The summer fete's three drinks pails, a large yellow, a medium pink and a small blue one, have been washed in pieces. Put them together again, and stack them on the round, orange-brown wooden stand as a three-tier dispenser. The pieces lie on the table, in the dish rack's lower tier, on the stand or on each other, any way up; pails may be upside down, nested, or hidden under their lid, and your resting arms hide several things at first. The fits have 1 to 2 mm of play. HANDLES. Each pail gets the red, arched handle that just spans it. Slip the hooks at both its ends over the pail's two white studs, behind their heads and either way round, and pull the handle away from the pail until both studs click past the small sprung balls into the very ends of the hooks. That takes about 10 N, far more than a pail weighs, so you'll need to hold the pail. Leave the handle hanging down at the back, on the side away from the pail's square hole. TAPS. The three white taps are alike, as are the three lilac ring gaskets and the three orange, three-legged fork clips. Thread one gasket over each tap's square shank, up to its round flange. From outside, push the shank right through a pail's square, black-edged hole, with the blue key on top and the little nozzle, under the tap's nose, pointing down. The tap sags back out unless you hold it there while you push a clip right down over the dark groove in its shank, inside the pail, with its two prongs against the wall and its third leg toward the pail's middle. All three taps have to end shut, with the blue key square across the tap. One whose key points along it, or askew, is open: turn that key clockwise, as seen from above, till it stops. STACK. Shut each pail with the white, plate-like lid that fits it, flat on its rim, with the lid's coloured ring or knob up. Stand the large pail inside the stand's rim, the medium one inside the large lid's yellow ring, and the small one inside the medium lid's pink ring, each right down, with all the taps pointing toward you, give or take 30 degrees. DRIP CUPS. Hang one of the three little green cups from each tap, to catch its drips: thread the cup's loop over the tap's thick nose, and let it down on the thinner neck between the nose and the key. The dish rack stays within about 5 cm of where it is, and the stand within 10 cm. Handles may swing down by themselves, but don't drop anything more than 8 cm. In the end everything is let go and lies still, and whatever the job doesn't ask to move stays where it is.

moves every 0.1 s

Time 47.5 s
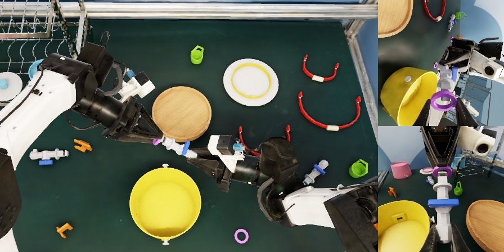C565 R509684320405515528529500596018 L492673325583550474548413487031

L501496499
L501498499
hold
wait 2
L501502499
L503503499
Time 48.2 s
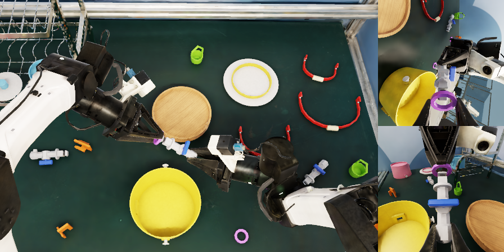C565 R509684320405515528529500596018 L492673324583550474548413486031

L505503498
L506503499
L506503499
L507504498
L508504498
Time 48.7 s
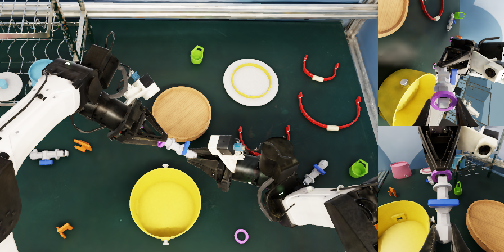C565 R509684320405516528529501596018 L494674323583550474548413487031

L507504499
L504502500
L502501500
hold
hold
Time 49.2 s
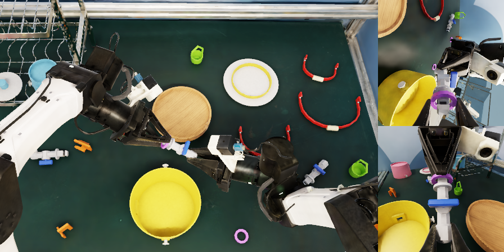C565 R509684320405516528529500596018 L496675323583550474548413487031

L503502499500501500490
L506504498
L505504498
L504504499
L502503500500501500514
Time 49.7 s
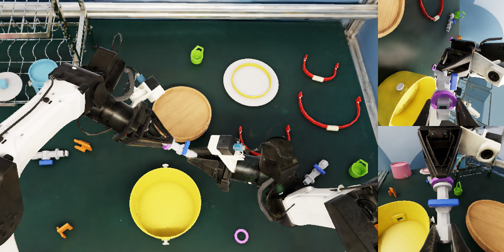C565 R509684320405515528529500596018 L497675323583550474548413486032

L501503500500501500513
L501503500500501500510
L501503500
L501502501
L500502501
L492498504
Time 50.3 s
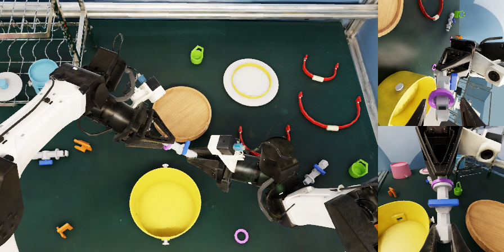C565 R509684320405515529529500596018 L497675322583550473547413485043

L485493506
L480491507502503502500
L477493508504505504500
R510497511500505500490 L485503502508510507484
R521494521500509500490 L493513495511514510484
